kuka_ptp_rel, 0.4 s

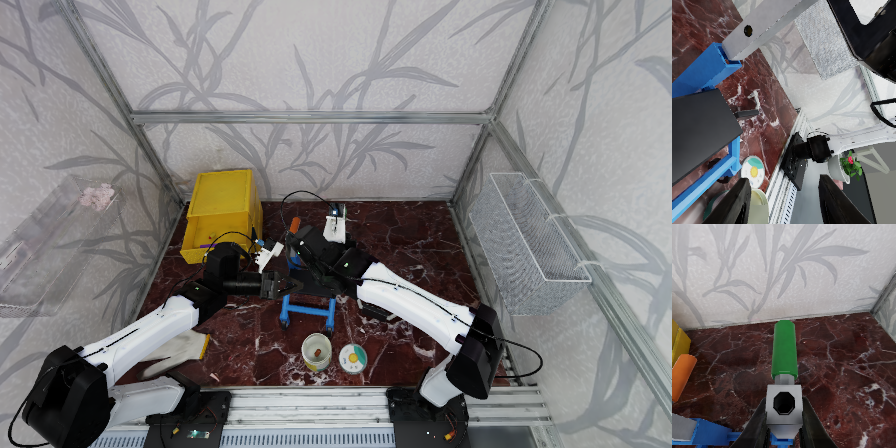R joints 54 89 83 -40 54 38, 341 -77 303, 89 -16 -42, -16 -99 2, 22. L joints -27 71 42 2 52 -37, 235 32 228, 11 -95 -29, -48 -30 82, 49. Camera -119 -61 903, 63 -1 -77, -1 -100 1

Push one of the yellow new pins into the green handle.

R: PTP_REL {A1 0.04, A2 0.09, A3 0.06, A4 -0.04, A5 -0.01, A6 0.07}
R: GRIP(11.8)
L: PTP_REL {A1 0.03, A2 0.00, A3 0.00, A4 0.00, A5 0.00, A6 -0.08}
L: GRIP(47.3)
